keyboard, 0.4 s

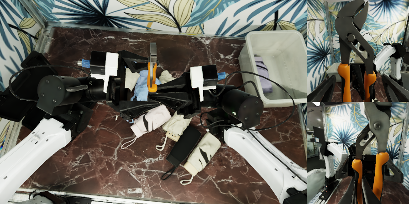R 5 397 158, -97 -26 -5, -5 -1 100, 14. L 1 377 173, 97 -23 1, 0 -3 -100, 92. Camera 764, 0 95 32, 100 0 0

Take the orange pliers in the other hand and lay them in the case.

R> x14 L> x4
